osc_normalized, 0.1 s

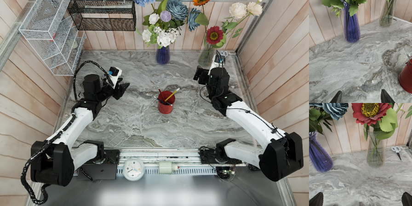R 367 -236 252, 95 -8 -30, -11 -99 -10, 94. L 324 178 208, 72 -60 -35, -64 -77 -1, 47. Camera -158 26 881, 48 0 -88, 0 -100 0

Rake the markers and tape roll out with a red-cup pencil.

[0.000, 0.000, 0.000, 0.000, 0.000, 0.000, -1.00, -0.041, -0.111, -0.008, 0.009, 0.011, -0.163, 0.17]
